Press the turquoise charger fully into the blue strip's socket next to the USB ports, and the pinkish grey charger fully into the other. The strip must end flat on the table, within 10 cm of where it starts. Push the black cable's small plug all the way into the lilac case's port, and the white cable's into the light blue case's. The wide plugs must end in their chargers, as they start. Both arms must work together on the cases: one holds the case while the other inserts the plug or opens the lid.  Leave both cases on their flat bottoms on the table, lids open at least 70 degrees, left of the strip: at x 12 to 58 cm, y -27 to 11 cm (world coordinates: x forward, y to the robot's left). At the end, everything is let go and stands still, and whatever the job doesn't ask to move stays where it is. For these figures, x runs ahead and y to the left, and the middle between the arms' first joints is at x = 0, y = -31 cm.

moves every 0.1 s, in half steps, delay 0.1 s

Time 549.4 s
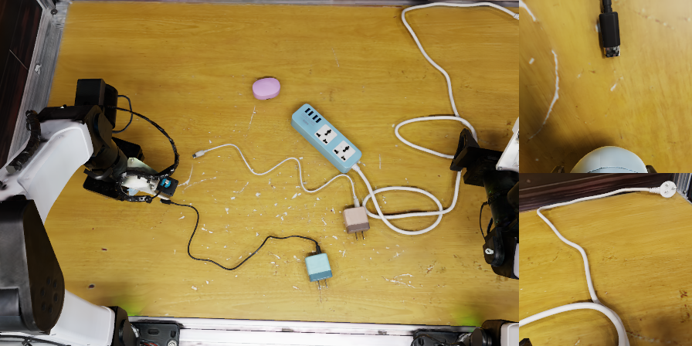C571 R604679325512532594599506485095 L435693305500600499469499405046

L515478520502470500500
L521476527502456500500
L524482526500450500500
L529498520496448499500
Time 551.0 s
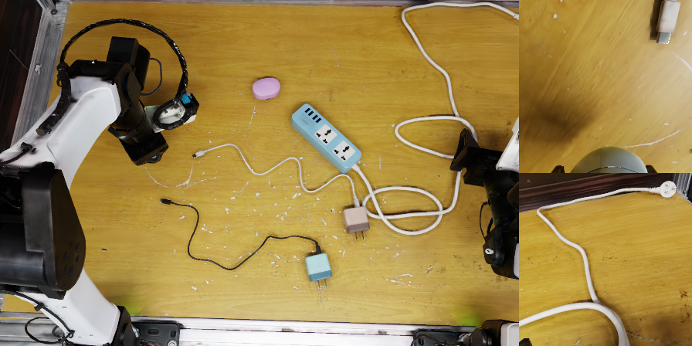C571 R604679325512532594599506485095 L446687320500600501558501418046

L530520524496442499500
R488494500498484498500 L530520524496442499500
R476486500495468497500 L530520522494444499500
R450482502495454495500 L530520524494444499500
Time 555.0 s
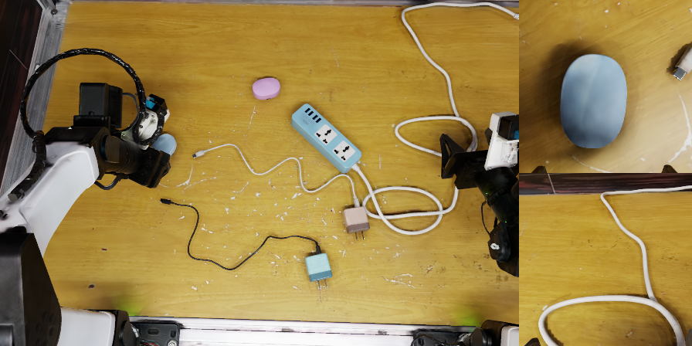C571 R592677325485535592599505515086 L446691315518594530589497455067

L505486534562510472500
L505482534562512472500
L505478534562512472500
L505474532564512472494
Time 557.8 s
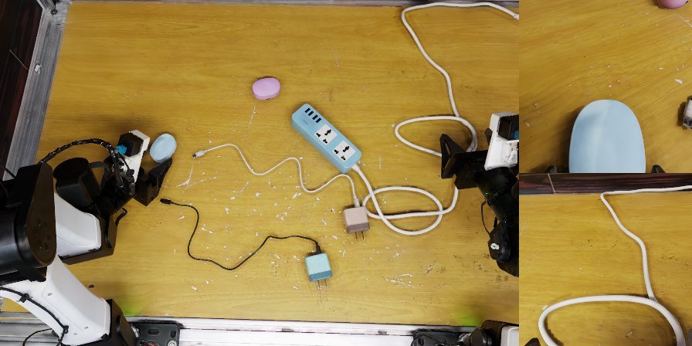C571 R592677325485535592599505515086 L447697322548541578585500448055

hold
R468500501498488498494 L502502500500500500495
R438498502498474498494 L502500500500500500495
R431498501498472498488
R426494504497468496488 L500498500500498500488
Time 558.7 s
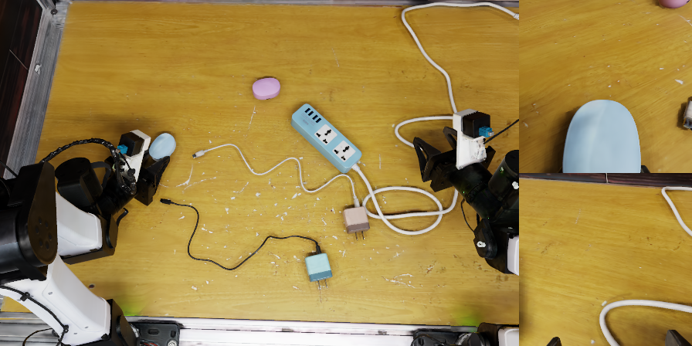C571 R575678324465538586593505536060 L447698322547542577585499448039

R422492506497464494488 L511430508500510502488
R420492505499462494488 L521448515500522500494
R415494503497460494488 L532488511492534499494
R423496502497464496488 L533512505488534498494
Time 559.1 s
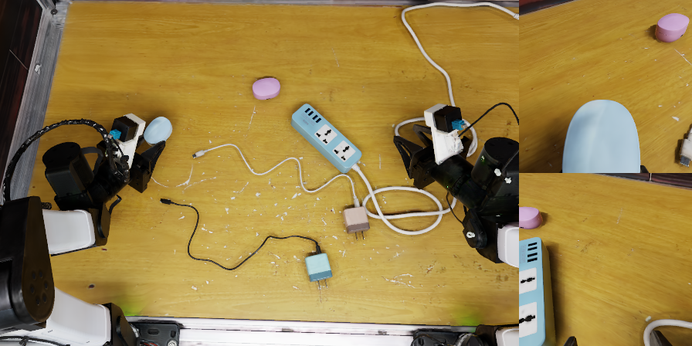C571 R563678325452540578586504551042 L448686327550539578583503445038

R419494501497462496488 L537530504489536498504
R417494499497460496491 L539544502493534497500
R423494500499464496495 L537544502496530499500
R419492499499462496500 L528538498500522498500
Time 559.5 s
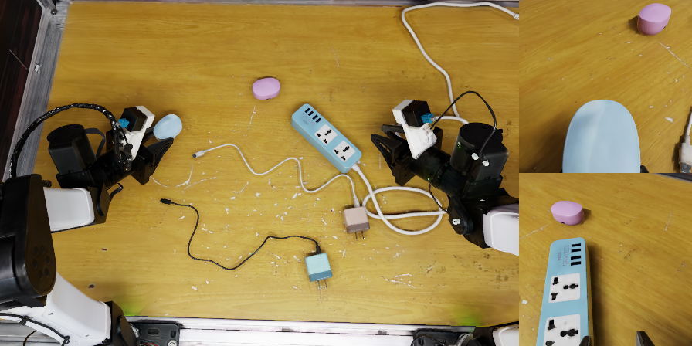C571 R550678325439543567575504565027 L451691330560542568576499434038

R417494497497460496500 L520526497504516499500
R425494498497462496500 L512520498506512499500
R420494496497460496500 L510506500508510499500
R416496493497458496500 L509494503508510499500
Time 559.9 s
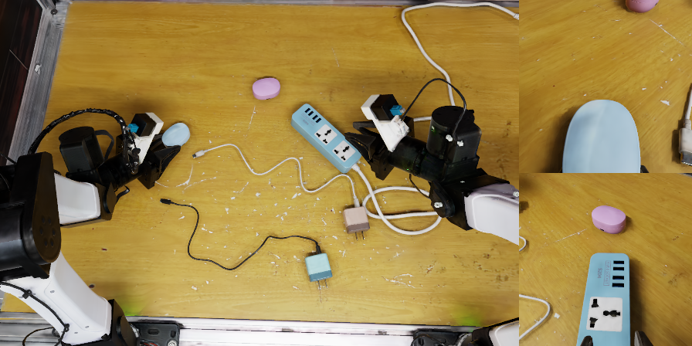C571 R538677326429544555563504577026 L453697329563544564572497431038

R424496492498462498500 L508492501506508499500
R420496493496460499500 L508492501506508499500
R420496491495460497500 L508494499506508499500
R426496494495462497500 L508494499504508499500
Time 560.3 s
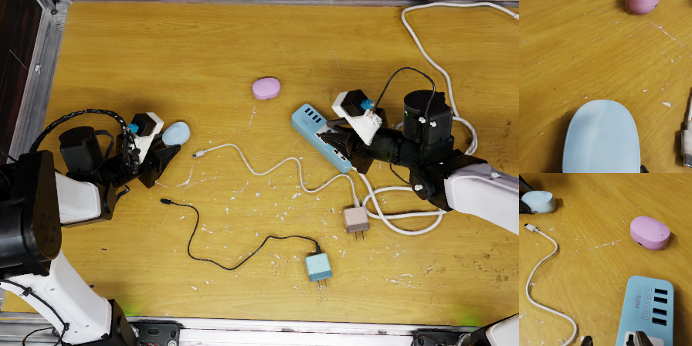C571 R526677326421546542549504587026 L453697329563543564572498431038

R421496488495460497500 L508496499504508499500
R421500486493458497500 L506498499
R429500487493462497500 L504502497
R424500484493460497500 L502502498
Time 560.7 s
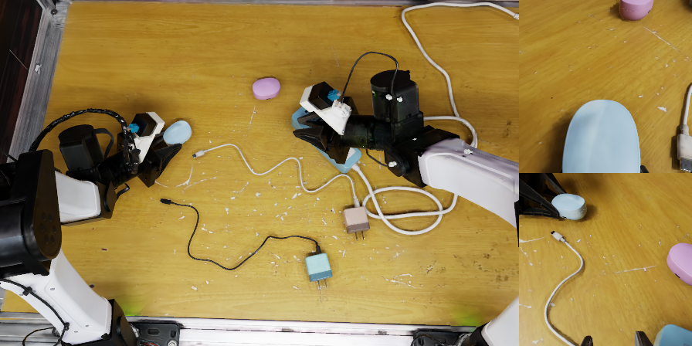C571 R513677327416547527533504594026 L454696330565541564570500428038

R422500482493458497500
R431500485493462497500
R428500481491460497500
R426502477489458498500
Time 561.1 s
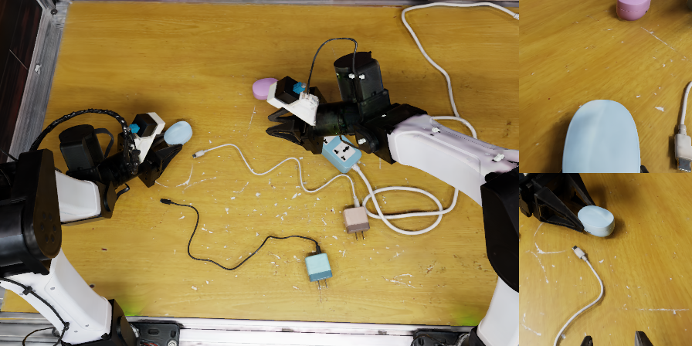C571 R501677327414549512516505599026 L455696329566541563569500428038

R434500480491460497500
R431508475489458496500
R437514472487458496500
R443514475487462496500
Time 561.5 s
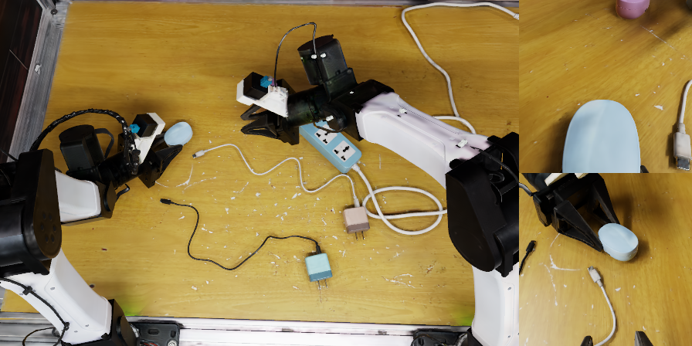C571 R488677328414550496499505600026 L455697329566542563569499428038

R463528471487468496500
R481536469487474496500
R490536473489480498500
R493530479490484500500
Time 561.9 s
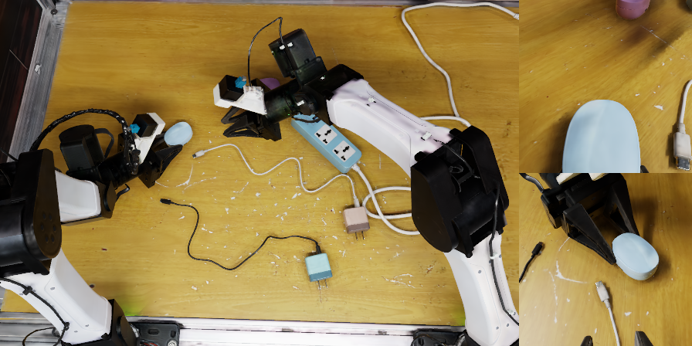C571 R481681327416552484486508599026 L455697329566542563569499428038

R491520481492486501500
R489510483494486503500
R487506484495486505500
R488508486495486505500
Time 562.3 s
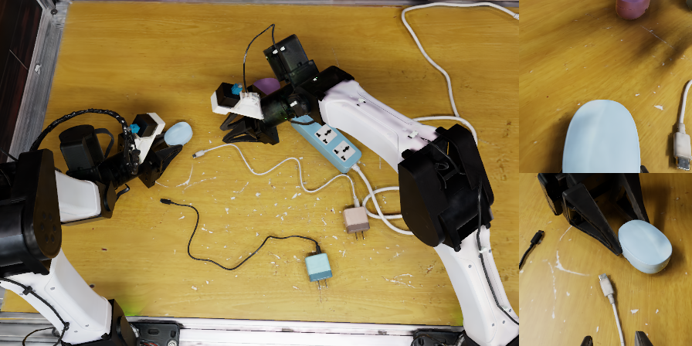C571 R480686327418553480483509598026 L455697329566542563569499428038

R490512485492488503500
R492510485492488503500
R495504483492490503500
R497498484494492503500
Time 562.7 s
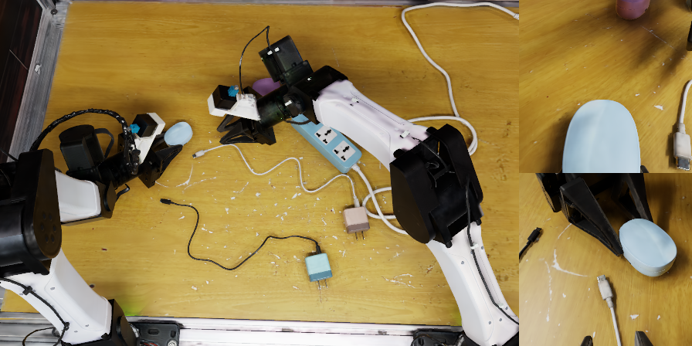C571 R479688327418553478480509598026 L455697329566542563569499428038

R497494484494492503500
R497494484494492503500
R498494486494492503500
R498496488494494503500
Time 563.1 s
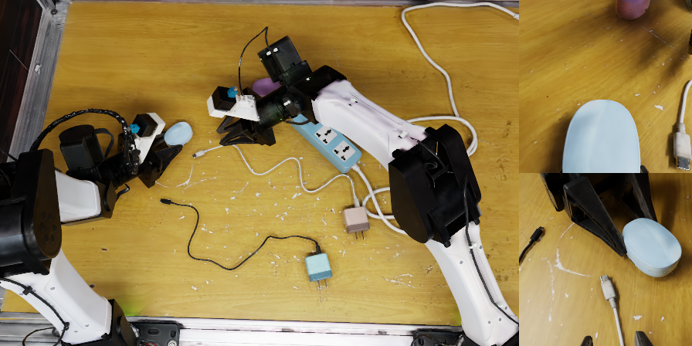C571 R478688326418553477479510597026 L455697329566542563569499428038

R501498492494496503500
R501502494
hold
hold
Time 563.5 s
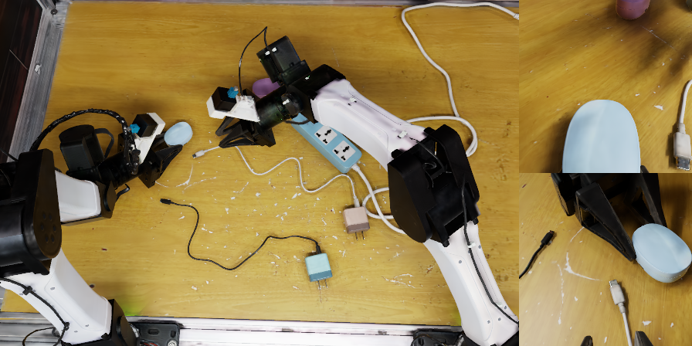C571 R478687325418551473476512596026 L455697329566542563569499428038

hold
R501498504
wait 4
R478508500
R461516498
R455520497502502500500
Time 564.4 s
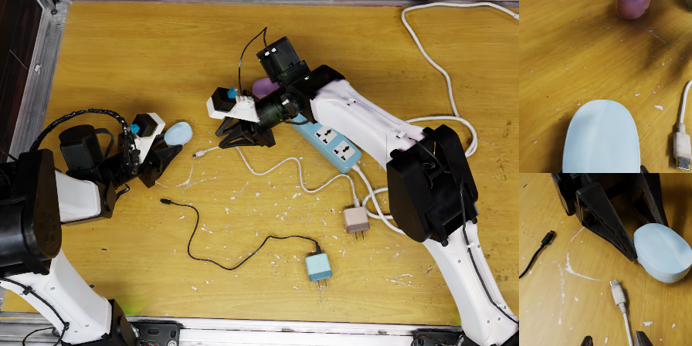C571 R477688325418551473476512596026 L455697329566542563569499428038

R456524493
R463522496501504496500
R468518505503506495500
R473516510503508495500
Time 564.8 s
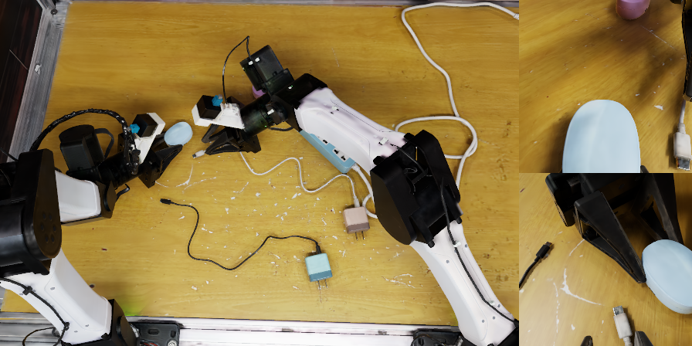C571 R471691322418550471474512596026 L455697329566542563569499428038

R479516509503508495500
R483518507501506496500
R485520506501506496500
R485522506503506495500
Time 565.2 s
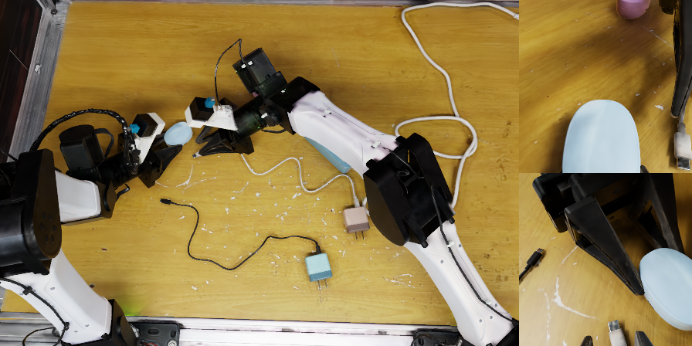C571 R468692322418550472474512596026 L455697329566542563569499428038

R485522506503506495500
R489516506503506495500
R491512508503506495500
R495508507504506497500
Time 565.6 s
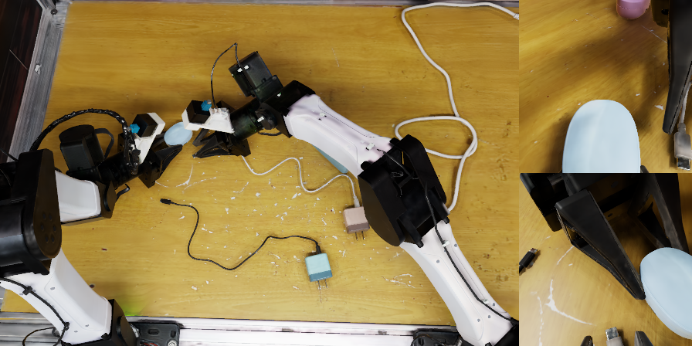C571 R466694322418550472475512596026 L455697329566542563569499428038

R495506509504506497500
R497508507501504496500
R499510504501504496500
R499508504
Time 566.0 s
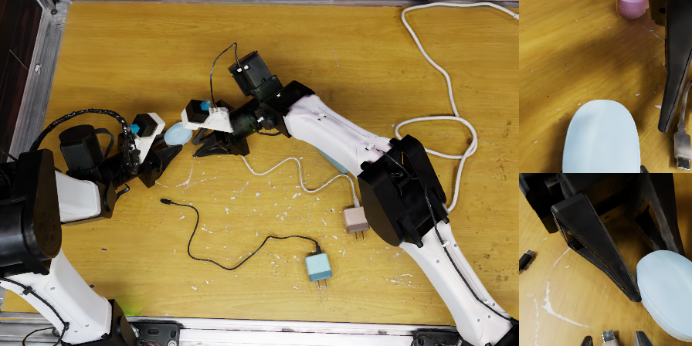C571 R466694323418550473475511596026 L455697329566542563569499428038

R498508502
R498506500
R500504500
hold
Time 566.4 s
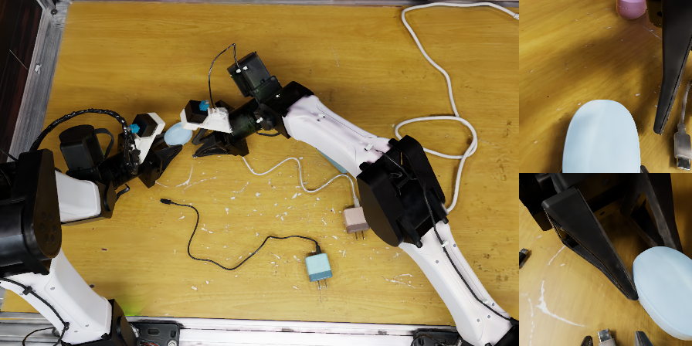C571 R466695323418552474477511597026 L455697329566542563569499428038

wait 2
R504504499
R506508499
R508508499
R510514496
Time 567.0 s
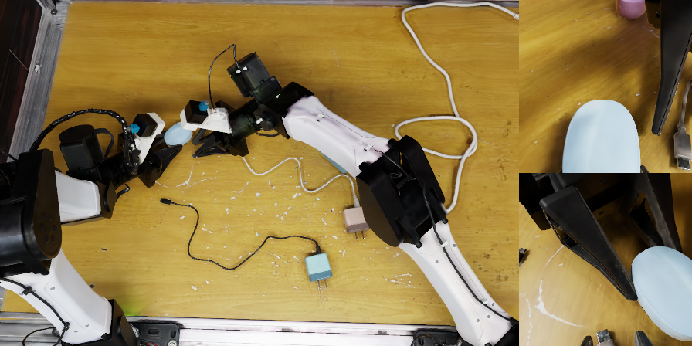C571 R466696323418552475477510597026 L455697329566542563569499428038

R512516496
R510512496
R510512498
R508512499
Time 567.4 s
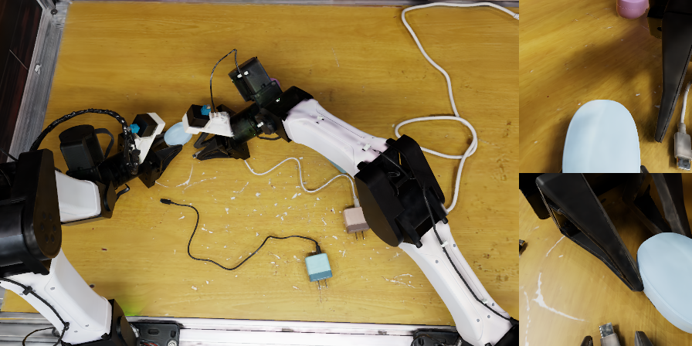C571 R466698322418552474477511597026 L455697329566542563569499428038

R510512496
R511516494
R500500500500500500500
hold
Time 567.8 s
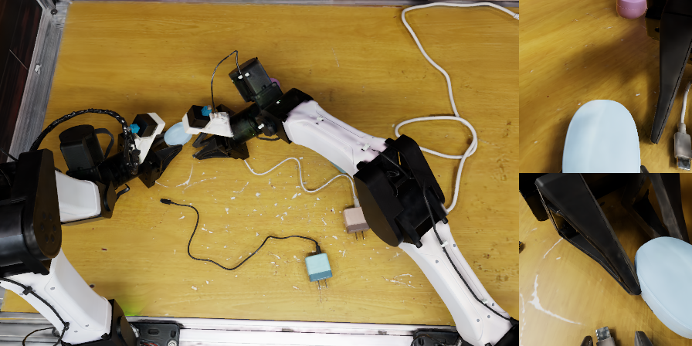C571 R465698323417550475476509597026 L455697329566542563569499428038

hold
hold
R502502500497500496494
R502502500495500493494
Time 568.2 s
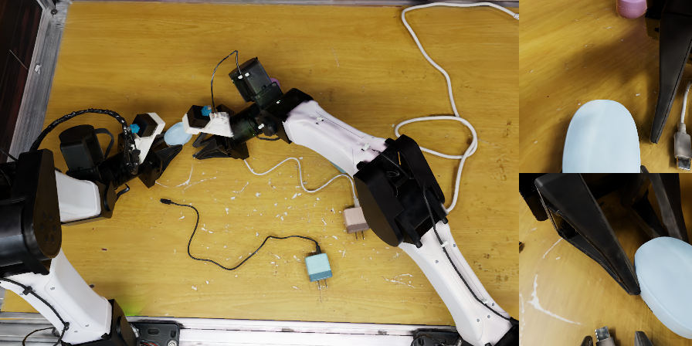C571 R465698323417550475476509597025 L455697329566542563569499428038

R502502500495500495488
R502504498495500497489
R503506495495500497491
R503504495498500498493
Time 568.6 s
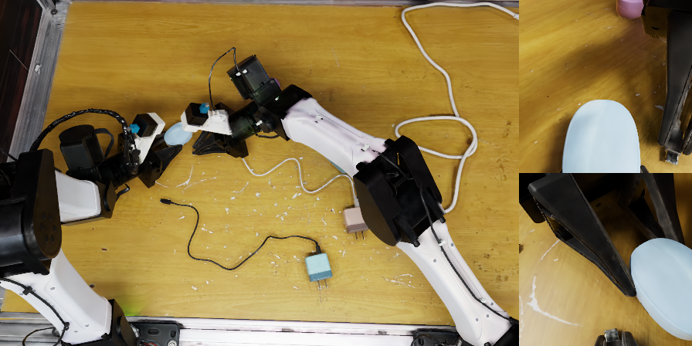C571 R465698323418551475477510597011 L455697329566542563569499428038

R503506495498500498494
R501504496498500498494
R501504496498500498495
R501504496498500498504
R501492496498506498500
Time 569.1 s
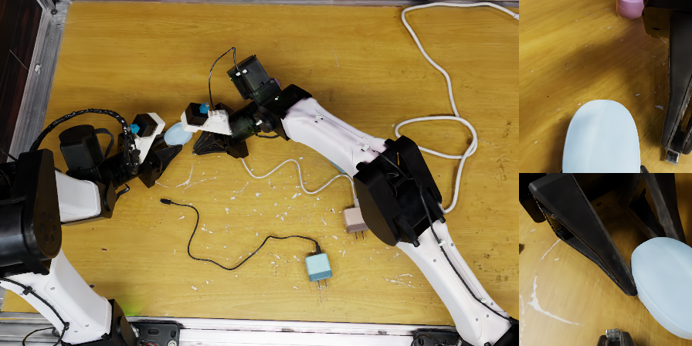C571 R465698323418552474477511597009 L455697329566542563569499428038

R501480496498514498500
R503480495500528498500
R501480496500540498500
R498480500502550498500
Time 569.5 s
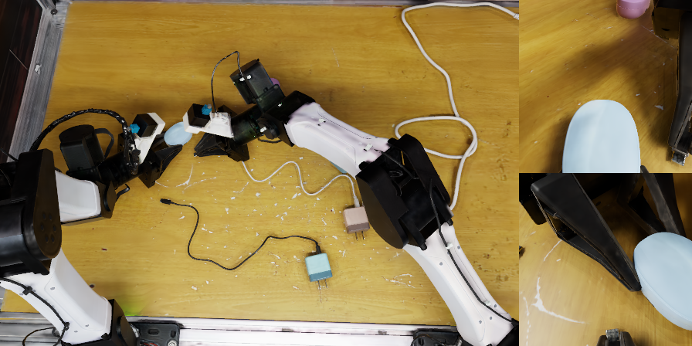C571 R466698322417552479483513598009 L455697329566542563569499428038

R491480509504556499500
R492480515506558501500
R493480517506560501500
R495480517504560501500
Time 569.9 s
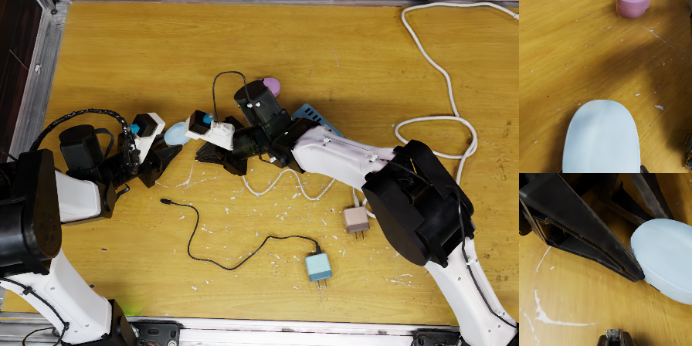C571 R467698320416554499507513599009 L455697329566542563569499428038

R497480517504560501500
R501480516504560501500
R504480514505562503500
R506480513505562503500
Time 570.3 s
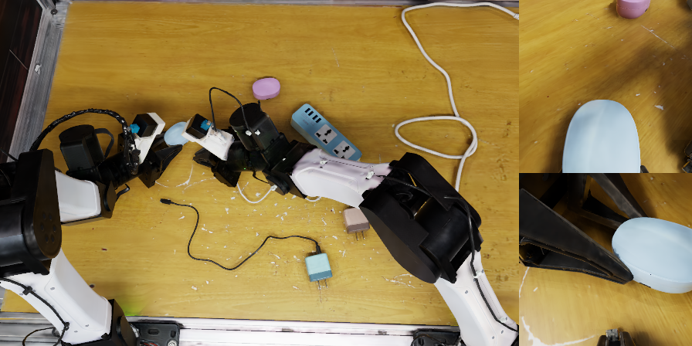C571 R466698320419554521532512594009 L455697329566542563569499428038

R508480513502562502500
R510480513502562502500
R514480512502562502500
R513482516502552502500
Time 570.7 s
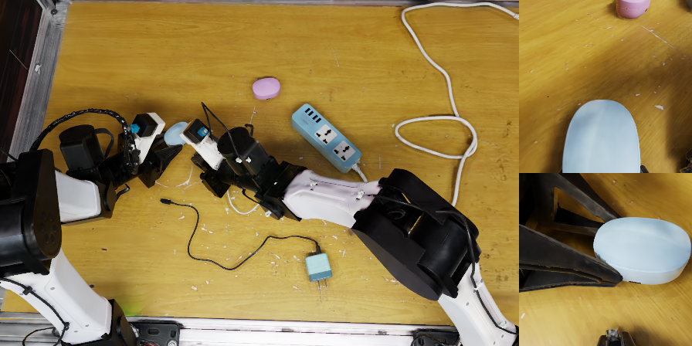C571 R465698319428554542556511582009 L455697329566542563569499428038

R509484519502544502500
R505484521502530502500
R500486524502520502500
R494486527504514501500
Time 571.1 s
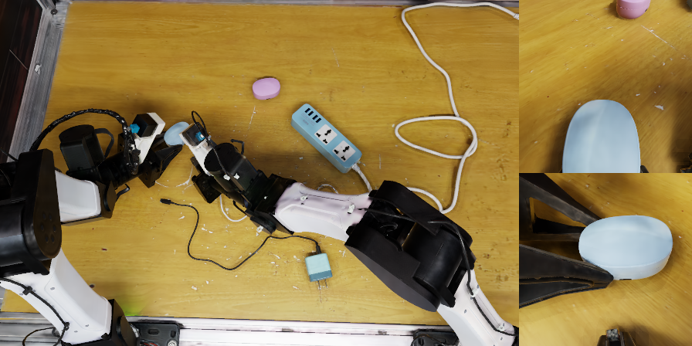C571 R465698319436555554569511571009 L455697329566542563569499428038

R494486525505510503500
R495486521505508503500
R499486516505506503500
R498486514505506503500
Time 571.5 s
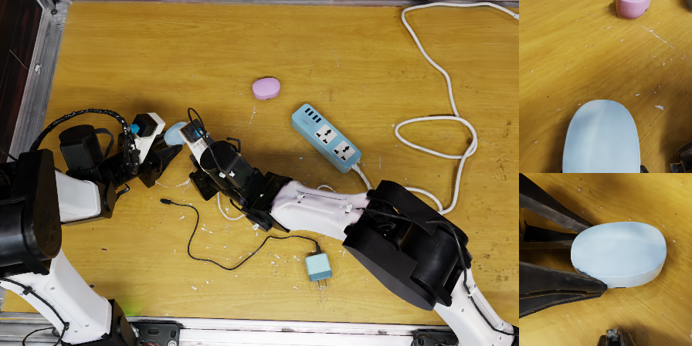C571 R464698321438556555571511569009 L455697329566542563569499428038

R498486514505504503500
R499486516505506503500
R498486514505504503500
R498486511505504503500
R497488507
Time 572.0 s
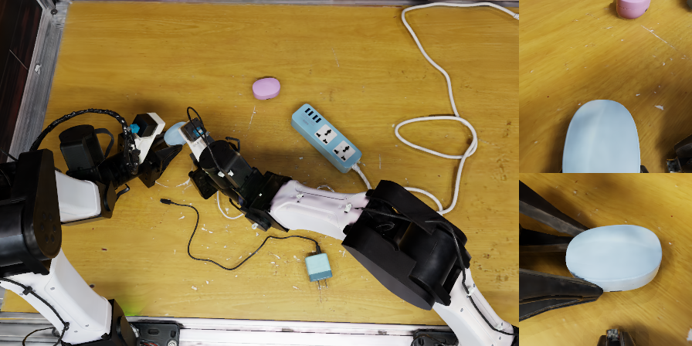C571 R464698321439555557572510568009 L455697329566542563569499428038

R495488505
R495488505
R494490503
R496492503
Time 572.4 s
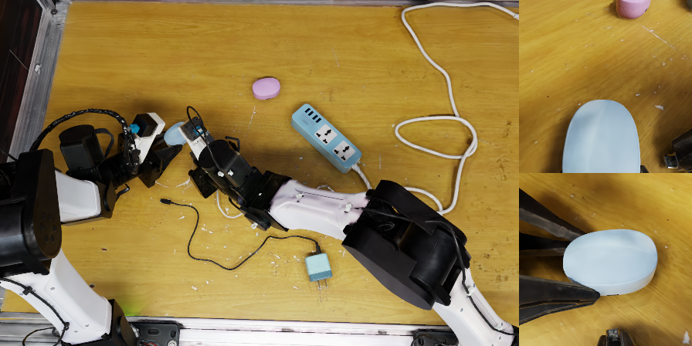C571 R464697322439555558573510568009 L455697329566542563569499428038

R496494501
R498494500
R498496500
hold
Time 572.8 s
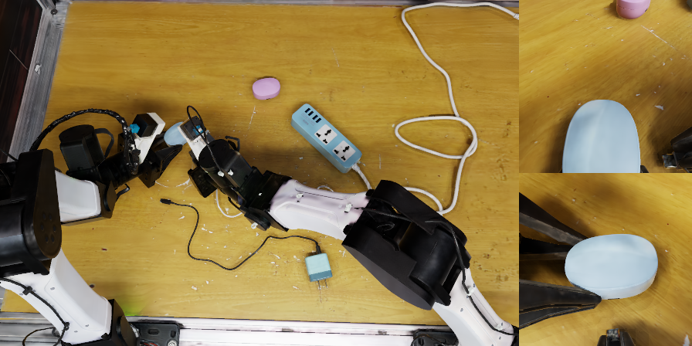C571 R464697322439554558573510568009 L455697329566542563569499428038

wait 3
R502506498
R502510498
R503516495
R505522495
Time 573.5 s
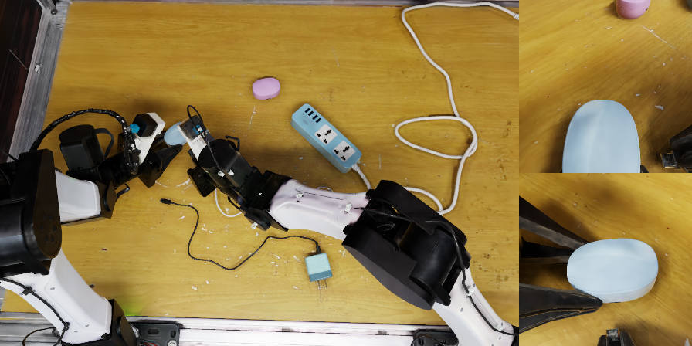C571 R464696323438553558573510568009 L455696329566542563569499428038

R509530492
R511534492
R513538490
R515540490
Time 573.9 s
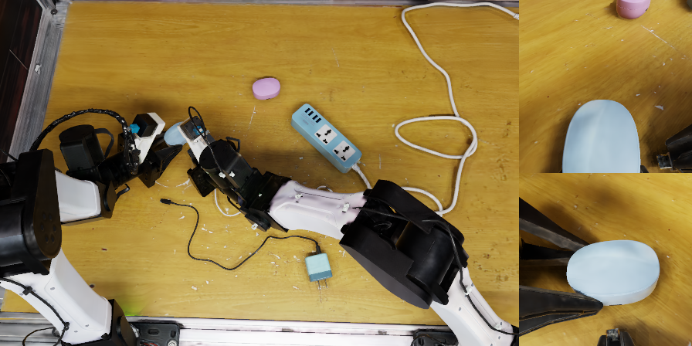C571 R463697323438551559573510568009 L455696329566542563569499428038

R515540490
R514540488
R516544487495498495500
R518550487495498493500
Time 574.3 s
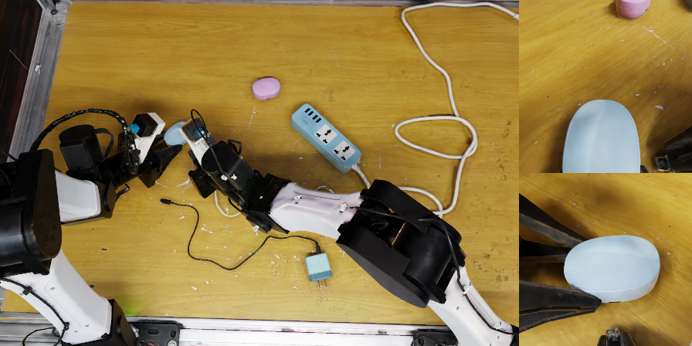C571 R463698323437550559573511568009 L455696329566542563569499428038

R520554485494498491500
R520558483492498491500
R521560480492498489500
R521560482492498487500
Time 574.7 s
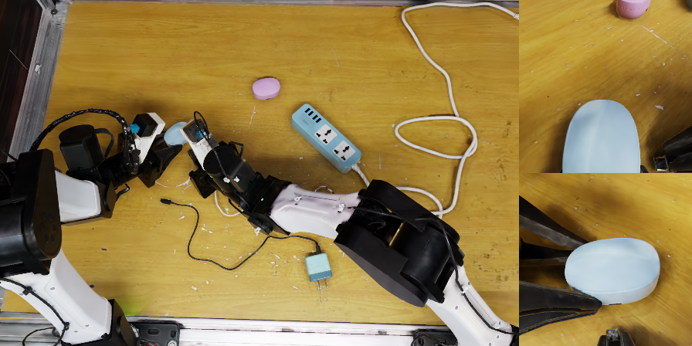C571 R463698323436547560572511568009 L454696329566542563569499428038

R500500500500500500500
hold
hold
hold
R500502498494500491514
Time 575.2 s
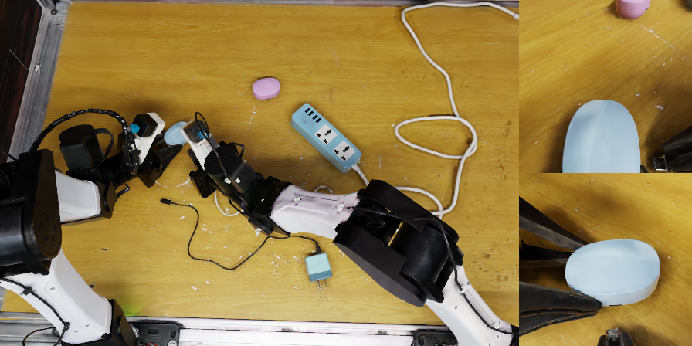C571 R463697323435547561572512568009 L454696329566542563569499428038

R502504498489500483507
R505504495489500483500
R513508492492500487500
R517510489492500491500
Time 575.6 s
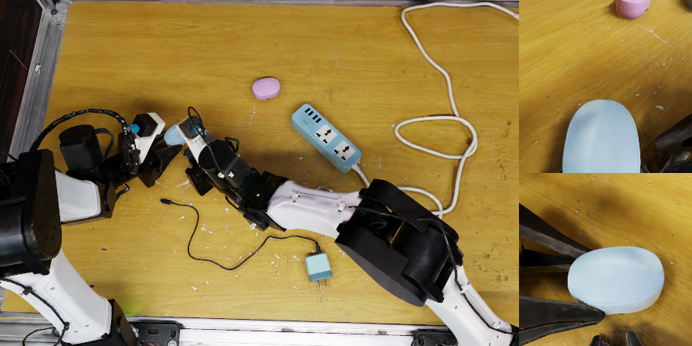C571 R462697324437550559573511568016 L454696329566542563569499428038

R517506489495500493500
R516506487495500493500
R514506488495500493500
R517506489495500493500
R517508489495500493500
R517508489494500491500
R515508490495500493500
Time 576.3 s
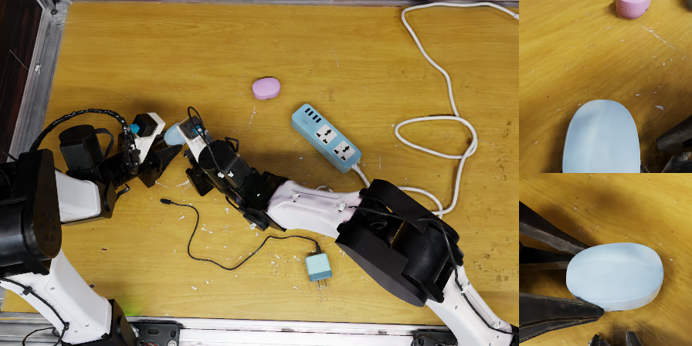C571 R462697323437551559573511568016 L454696329566542563569499428038

R513506492497500492500
R509506494
R504504497
R502504500
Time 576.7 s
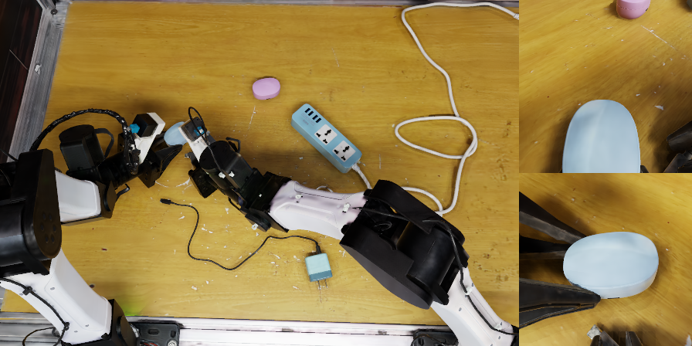C571 R464697322439553558573510567016 L454696329566542563569499428038

R502504500
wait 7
R500490498500484500509
R500480498500470500509
R499474496500456502506
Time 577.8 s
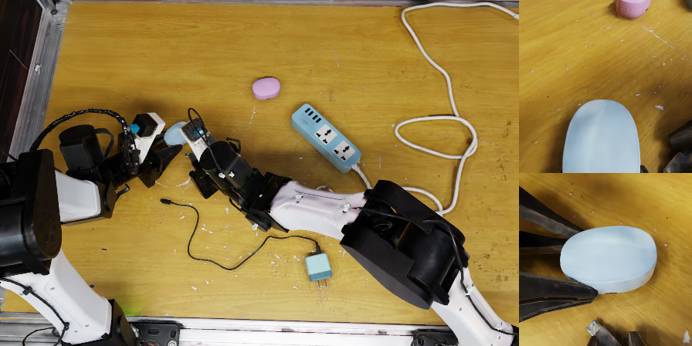C571 R464698322439555557572509569022 L454696329566542563569499428038

R502470500501448504500
R502468502501444508500
R500468498502442510500
R497464492502440510500
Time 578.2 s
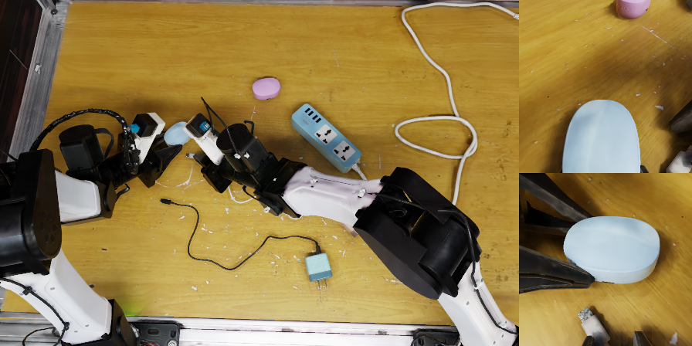C571 R467698323429557542557510582025 L454696329566542563569499428038

R494462491504438510500
R494462491504438510500
R493460493504438512500
R493462493504438514500
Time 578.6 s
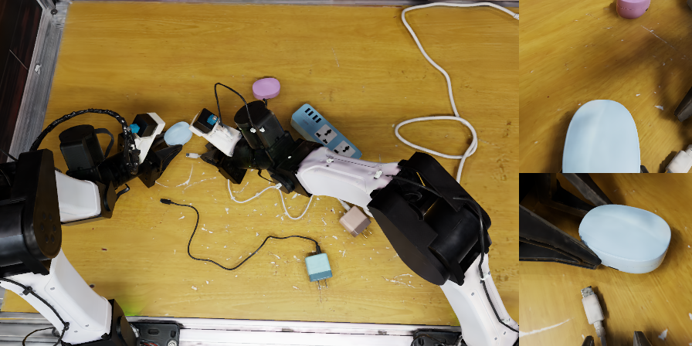C571 R470697323421558522535511593025 L454696329566542563569499428038

R494470491502436514500
R498488486500436510500
R505502483497436507500
R505510479497452505500
